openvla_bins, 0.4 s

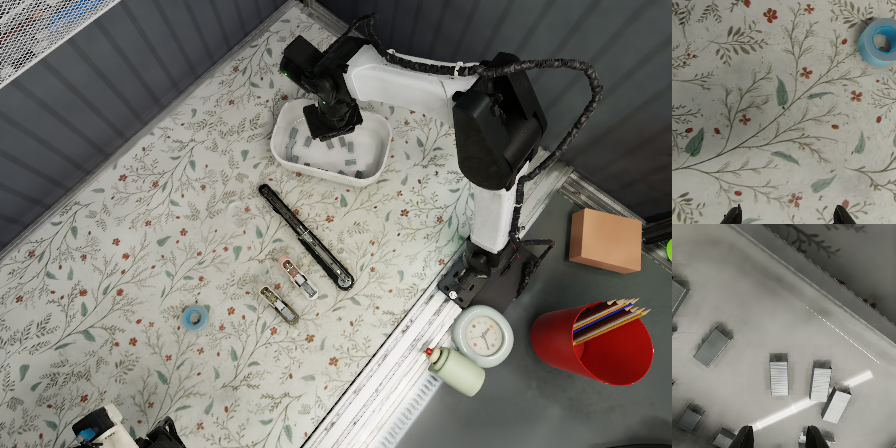R -10 -196 774, -6 12 99, 94 -33 10, 23. L -281 327 561, -30 -14 94, 80 -58 17, 47. Camera 760, 0 -27 -96

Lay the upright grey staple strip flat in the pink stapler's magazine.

127 131 139 128 127 127 64 128 128 128 128 128 128 127
